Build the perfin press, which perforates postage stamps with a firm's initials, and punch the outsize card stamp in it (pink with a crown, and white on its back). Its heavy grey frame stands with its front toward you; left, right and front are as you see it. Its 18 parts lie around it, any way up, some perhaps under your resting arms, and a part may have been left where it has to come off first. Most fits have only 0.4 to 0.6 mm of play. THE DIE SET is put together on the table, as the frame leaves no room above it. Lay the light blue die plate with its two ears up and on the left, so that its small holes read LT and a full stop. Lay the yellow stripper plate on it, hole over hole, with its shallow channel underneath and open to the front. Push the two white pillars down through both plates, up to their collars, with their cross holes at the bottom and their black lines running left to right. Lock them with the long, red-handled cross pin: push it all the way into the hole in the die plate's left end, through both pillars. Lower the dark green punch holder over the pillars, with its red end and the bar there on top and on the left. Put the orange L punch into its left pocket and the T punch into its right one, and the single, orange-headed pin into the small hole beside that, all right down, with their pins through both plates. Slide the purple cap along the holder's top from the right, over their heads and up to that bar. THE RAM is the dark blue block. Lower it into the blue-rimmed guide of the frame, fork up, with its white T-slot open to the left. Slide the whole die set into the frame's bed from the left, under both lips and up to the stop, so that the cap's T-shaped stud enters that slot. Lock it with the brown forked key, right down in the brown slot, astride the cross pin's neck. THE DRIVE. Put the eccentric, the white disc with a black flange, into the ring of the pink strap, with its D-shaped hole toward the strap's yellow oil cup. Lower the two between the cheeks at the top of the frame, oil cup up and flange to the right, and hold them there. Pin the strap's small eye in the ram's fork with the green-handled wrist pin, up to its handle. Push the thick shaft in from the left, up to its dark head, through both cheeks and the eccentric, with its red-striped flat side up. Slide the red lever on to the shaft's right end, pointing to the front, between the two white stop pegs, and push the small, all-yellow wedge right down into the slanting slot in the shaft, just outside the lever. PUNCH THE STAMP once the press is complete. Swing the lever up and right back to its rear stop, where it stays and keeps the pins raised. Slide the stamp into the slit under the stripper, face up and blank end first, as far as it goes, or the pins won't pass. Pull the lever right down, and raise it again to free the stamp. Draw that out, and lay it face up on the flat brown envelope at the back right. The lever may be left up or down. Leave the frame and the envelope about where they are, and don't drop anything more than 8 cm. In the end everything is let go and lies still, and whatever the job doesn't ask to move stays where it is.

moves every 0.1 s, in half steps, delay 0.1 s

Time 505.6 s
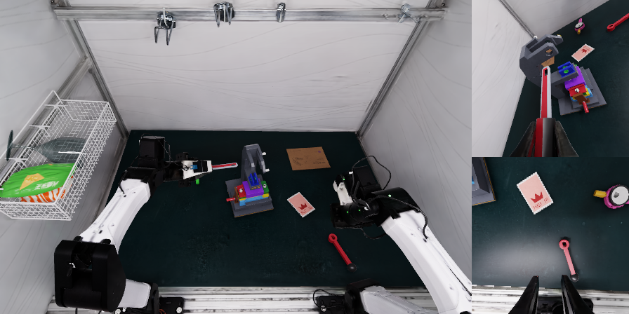C550 R579679334498595531600501503024 L481660369582541540511558419022

R505500504
hold
hold
hold
hold
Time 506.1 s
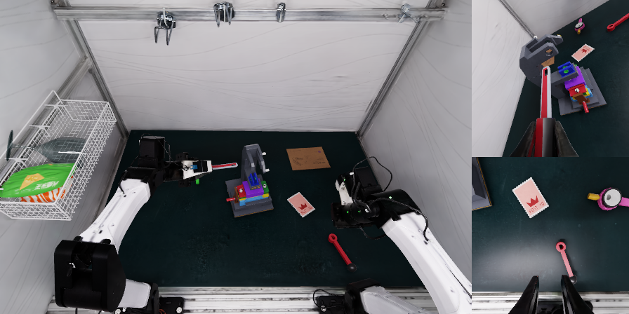C550 R580679335500594534600500501024 L481660369582541540511558419022

R482502515504496508496
R465502534509492516500
R451502549513490524500
R440504555514488528500
R433512564515486529494
R429522569517486529494
